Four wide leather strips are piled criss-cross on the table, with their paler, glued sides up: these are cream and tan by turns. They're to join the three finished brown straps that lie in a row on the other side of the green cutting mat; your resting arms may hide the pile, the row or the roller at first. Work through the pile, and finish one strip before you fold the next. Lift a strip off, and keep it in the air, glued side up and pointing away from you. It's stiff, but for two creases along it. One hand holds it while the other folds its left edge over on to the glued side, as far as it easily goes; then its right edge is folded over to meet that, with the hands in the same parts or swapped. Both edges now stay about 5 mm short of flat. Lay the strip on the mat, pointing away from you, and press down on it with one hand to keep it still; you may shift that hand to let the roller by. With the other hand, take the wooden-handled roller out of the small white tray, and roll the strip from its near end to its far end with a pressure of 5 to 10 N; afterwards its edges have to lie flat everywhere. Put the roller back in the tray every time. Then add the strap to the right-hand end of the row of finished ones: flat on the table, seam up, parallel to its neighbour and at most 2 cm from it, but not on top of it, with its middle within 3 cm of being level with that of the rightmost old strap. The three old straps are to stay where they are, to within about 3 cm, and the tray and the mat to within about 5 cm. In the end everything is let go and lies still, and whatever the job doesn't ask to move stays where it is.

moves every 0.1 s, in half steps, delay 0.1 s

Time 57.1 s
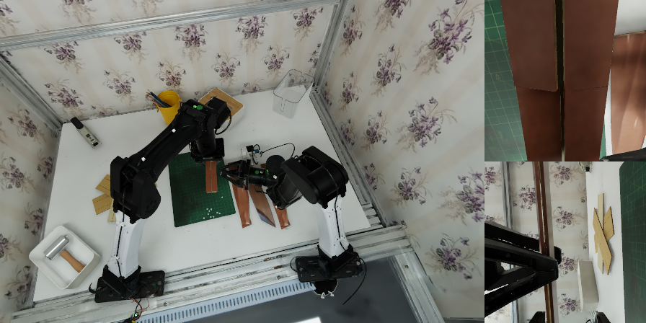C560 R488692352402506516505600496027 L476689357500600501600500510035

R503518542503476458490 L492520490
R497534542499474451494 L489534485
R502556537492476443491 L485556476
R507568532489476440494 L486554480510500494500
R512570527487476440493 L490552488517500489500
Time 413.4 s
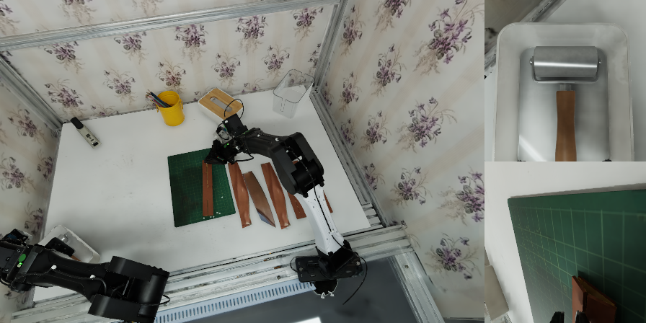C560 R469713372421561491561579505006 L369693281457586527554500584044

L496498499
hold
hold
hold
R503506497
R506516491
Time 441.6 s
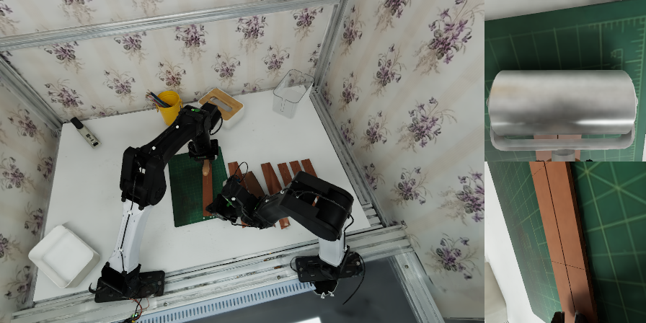C560 R473715325423561518559579487006 L469709370501600497599499510022

R515512497496502491500
R515512497496502491500
R513512497495502493500
R513510499495502493500
R511510498497502493500
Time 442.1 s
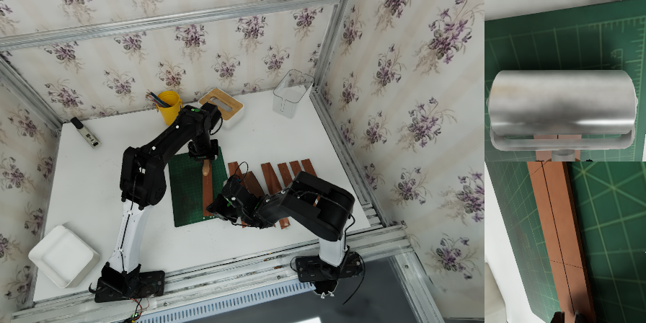C560 R474715325423562518560579486006 L469709370501600497599499510022

R511510498497502493500 L500484500506500501490
R511510498497502493500 L500468502512498503490
R511510498497502493500 L499438506525498506490
R511510498497502493500 L496406509538494506490
R509510498497502493500 L489372514549492509490
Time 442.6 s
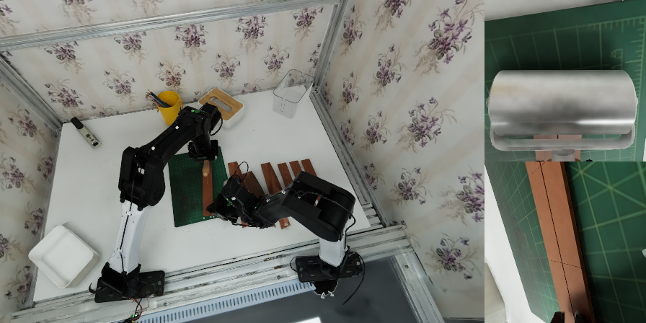C560 R474715325424562518560578486006 L469709369499600501599501511022

R509510498497502493500 L483340519560490507490
R509510498497502493500 L445340533565488504490
R509510498497502495500 L407352541565484502490
R506496499499500485500 L370376541561480501490
R504482499499496477500 L340396544558478505490
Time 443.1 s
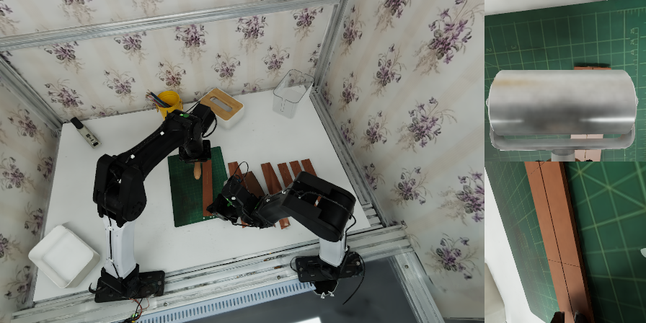C560 R474715325424563518561578485006 L457695363493598516598505517022

R502462498500492465500 L335404541558480505490
R498444498503488460500 L343402541558484507490
R489424502507484459500 L354400531558484507490
R479404503510482463500 L355400523556484506490
R475408511512480466500 L356408503551482509490
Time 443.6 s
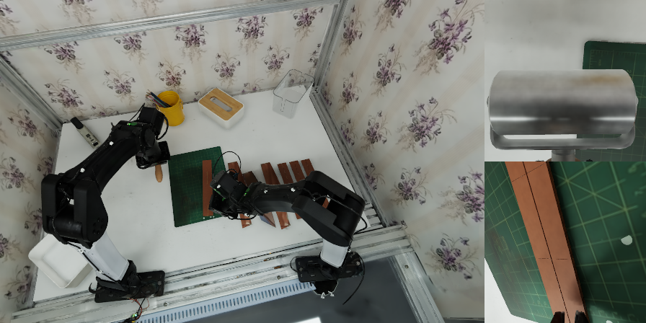C560 R477710326447584512583555485006 L423692359486596525594505534022

R480418518512478466500 L357414490547482511490
R485448531511478461515 L361418479544482512490
R486474542509478459515 L362422475542482512490
R490494553508480457522 L368424468541480511490
R488498561509480459515 L371428463538480513490
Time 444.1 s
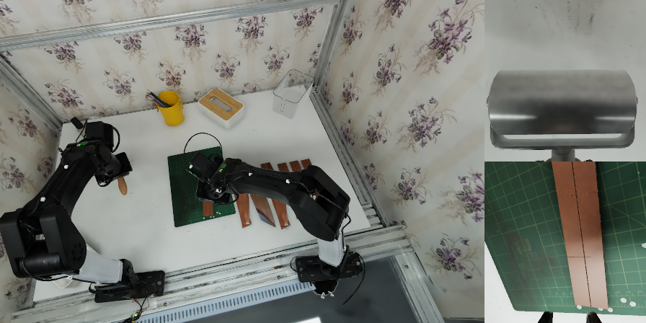C560 R475702332472596509596529497026 L394689344479594527586504551022

R488494573510480463522 L383432453538478515490
R486494579510480463515 L391434445535476518490
R486492571509482469517 L404438435532474520490
R487492559510484474510 L409438430530472521490
R492488535507488485505 L412442425530470523490
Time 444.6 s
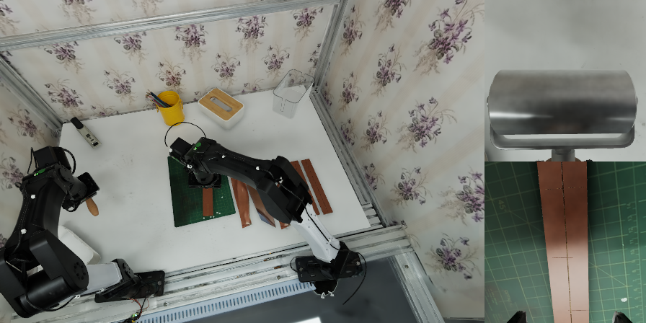C560 R473705345497600509600502506057 L375689323474593524572502569022

R491482521507490495500 L413446421528468523490
R486480515507494504500 L423450423523474524490
R476480517510496510500 L430452427521480523490
R467480521511498515500 L444456438521490525490
R464480523511498517500 L455458445519498525490
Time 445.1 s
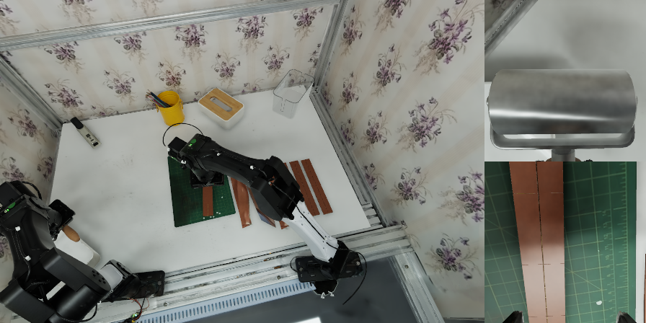C560 R477705345506600508599493510057 L365690300468593519553501585022

R465480521511498517500 L463458453519504527490
R469484518510498512500 L465458457516508528490
R481490510505500507500 L465456465516510528490
R488494506 L465456474514512528490
L466454496514514530490
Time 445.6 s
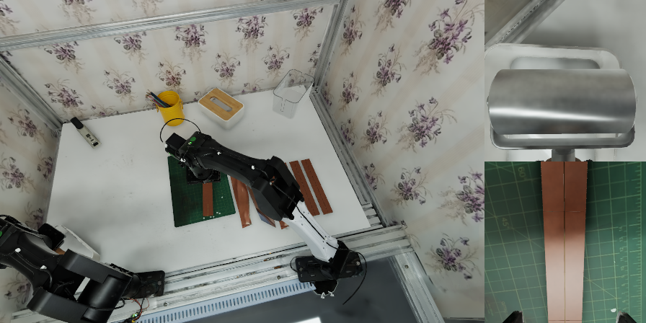C560 R472702348499599513599500510057 L364692286469593520550499587022

R503508497 L466452513514514530490
R503508495 L467450521512512529490
R503508495 L464448523514508530490
R503508495 L465448521512506529490
R503508497 L463448518512504529490
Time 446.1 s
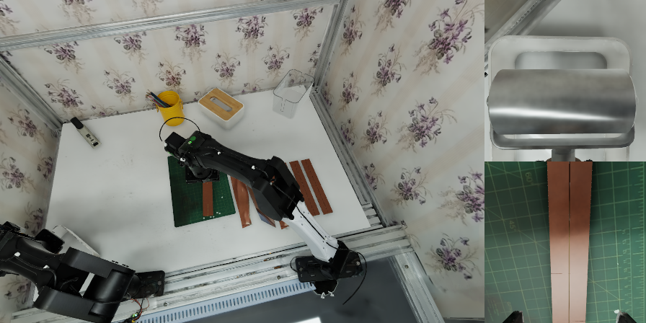C560 R472702348498599513599500510057 L364692285469593522553498585022

R503506497 L463452518510504529490
R503502497 L466462515509502525490
R503500497 L471470512506502518490
R503500497 L477480509506500512490
L484486507503500507490
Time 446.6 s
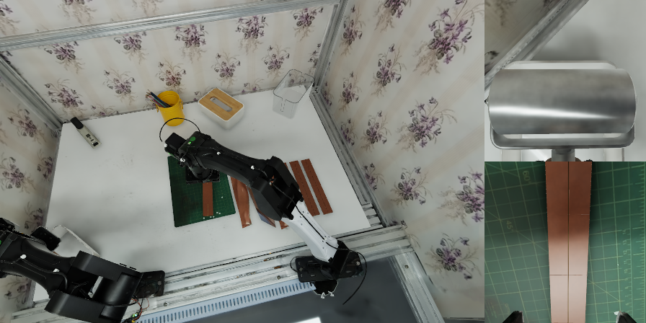C560 R472702348499599513599500510057 L361688287460588526555500584022

L489488504
L494494501
hold
hold
L502504498
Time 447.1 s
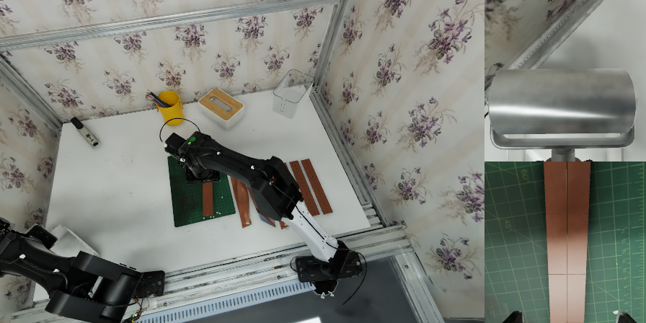C560 R472703348500599512599499510057 L359686287458587527555500584022

L502504498
L502504498
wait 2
L502518498
L502534498
L502556498
L505578497
L507586497
L500580498
L496566501
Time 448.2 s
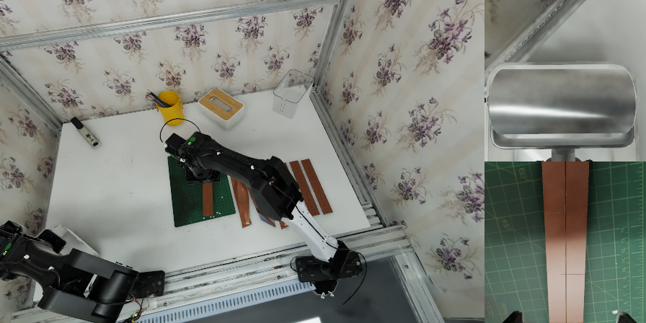C560 R472703348500599512599499510057 L361699287461588526555499584022

L491556502503500507490
L492548500503500507490
L494544501
L498530500
L500528500
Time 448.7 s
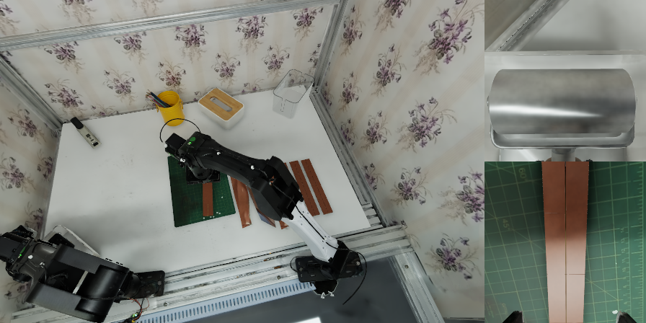C560 R472703348500599512599499510057 L360707287459587527555500584022

L502528498
L505532497
L509530496
L509528496
L509528498
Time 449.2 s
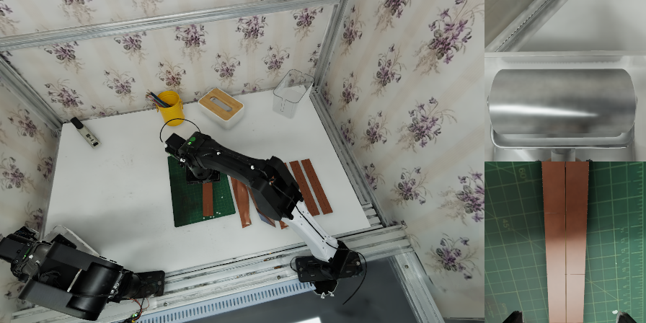C560 R472703348500599512599499510057 L359710288458587527555500584022

L511532498
L513532497
L511524496
L509518496
L509514496
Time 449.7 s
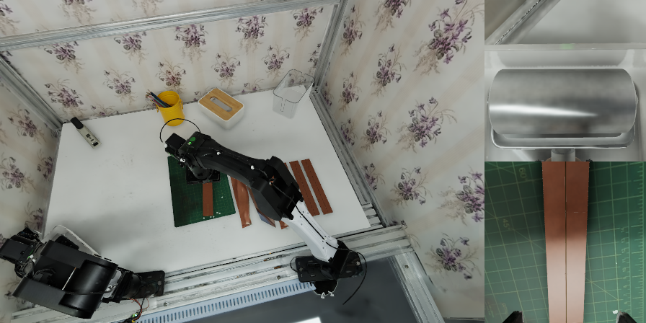C560 R472703348500599512599499510057 L359712288458586527555501584022

L512514494
L513516495
L513516495
L513514495
L509508498
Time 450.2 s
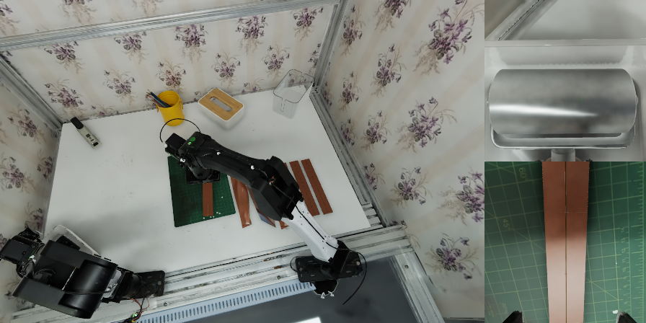C560 R472703348500599512599499510057 L360714287458587527555500584022

L504504499
hold
hold
R500512500 L500500500500500500524
R498528500 L500500500500498500524
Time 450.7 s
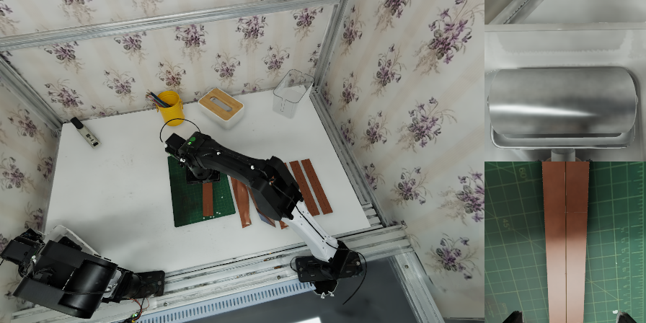C560 R473703347500599512599499510057 L360714288458587527555500583024

R498546502 L500500498498498500521
R493552505503500505500 L510506494497498495500
R490548506505500505500 L512508492495498493500
R488538508505500507500 L512508492495498493500
R483522511505500507500 L514494493497498493500
